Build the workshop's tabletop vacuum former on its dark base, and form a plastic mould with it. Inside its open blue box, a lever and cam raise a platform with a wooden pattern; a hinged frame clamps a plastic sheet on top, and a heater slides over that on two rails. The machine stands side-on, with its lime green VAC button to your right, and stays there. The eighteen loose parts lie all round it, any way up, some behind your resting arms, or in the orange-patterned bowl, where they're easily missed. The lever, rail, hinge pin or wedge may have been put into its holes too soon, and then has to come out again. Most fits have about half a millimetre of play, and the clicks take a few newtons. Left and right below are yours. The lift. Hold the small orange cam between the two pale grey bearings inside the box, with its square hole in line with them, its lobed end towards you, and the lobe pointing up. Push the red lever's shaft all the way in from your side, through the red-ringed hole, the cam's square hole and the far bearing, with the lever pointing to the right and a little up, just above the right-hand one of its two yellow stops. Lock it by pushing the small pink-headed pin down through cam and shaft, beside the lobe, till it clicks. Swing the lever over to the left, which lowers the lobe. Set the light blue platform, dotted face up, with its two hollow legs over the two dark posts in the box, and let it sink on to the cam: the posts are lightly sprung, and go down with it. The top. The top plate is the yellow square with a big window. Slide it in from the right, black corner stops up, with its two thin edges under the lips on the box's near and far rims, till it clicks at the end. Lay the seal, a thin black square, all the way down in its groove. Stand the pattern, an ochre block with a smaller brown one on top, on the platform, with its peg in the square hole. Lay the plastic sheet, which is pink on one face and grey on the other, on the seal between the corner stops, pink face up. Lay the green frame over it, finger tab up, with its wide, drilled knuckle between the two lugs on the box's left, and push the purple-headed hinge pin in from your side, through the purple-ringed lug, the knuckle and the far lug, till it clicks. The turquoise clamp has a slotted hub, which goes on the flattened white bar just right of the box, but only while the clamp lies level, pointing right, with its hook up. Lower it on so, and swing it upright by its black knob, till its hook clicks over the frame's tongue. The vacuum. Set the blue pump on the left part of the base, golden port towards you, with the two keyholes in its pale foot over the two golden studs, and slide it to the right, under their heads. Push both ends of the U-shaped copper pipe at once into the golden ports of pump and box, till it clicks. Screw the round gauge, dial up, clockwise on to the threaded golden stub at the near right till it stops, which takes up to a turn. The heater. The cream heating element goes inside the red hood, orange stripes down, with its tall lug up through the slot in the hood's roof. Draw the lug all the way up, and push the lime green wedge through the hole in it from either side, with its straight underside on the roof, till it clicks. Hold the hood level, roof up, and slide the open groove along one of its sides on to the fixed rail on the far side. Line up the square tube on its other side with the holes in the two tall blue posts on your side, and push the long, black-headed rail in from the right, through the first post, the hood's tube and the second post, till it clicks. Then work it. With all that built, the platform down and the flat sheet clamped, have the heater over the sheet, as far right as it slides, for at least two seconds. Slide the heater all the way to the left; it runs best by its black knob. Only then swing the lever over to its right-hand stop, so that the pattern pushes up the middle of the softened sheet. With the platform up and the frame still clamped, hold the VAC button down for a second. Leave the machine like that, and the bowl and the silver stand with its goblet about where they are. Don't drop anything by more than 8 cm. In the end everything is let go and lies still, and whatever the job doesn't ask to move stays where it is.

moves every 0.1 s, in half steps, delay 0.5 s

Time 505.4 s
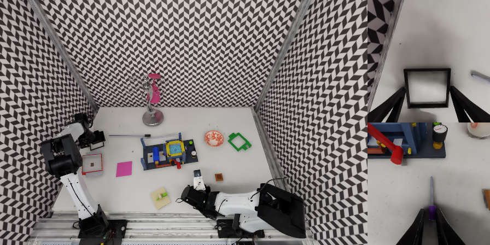C551 R515718326494574567599497513023 L368716389489597523592501539083

L503502497
L503504497
L503502497
L503502497498502499492
L503502497498502499492
L503504497498500499493
